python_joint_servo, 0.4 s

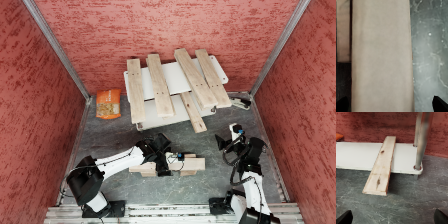R joints -20 53 20 11 -40 -11, 307 -301 184, 88 37 -30, 37 -93 -5, 91. L joints -52 97 62 -33 21 36, 184 -25 93, -6 -50 -87, -100 5 4, 92. Camera -99 -18 1005, 56 0 -83, -3 -100 -2
right.servo_j([-0.344, 0.930, 0.358, 0.188, -0.705, -0.195])
right.gripper.move(0.091)
left.servo_j([-0.899, 1.692, 1.085, -0.581, 0.364, 0.630])
left.gripper.move(0.092)

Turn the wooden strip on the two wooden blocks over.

right.servo_j([-0.236, 0.934, 0.454, 0.012, -0.749, -0.012])
right.gripper.move(0.093)
left.servo_j([-0.899, 1.675, 1.099, -0.600, 0.324, 0.624])
left.gripper.move(0.047)
